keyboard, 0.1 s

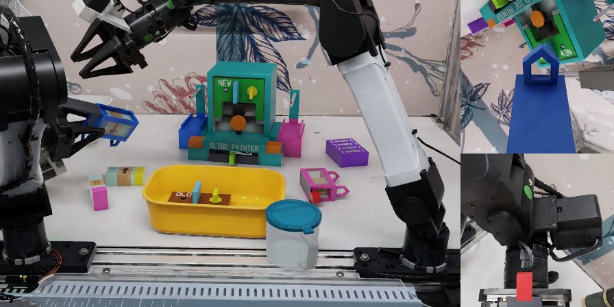R -239 189 865, -84 48 -24, -48 -47 74, 41. L -251 319 926, 78 12 61, -51 -45 74, 34. Camera 467, 0 37 93, 100 0 0

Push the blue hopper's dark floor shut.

R> x1 L> x14
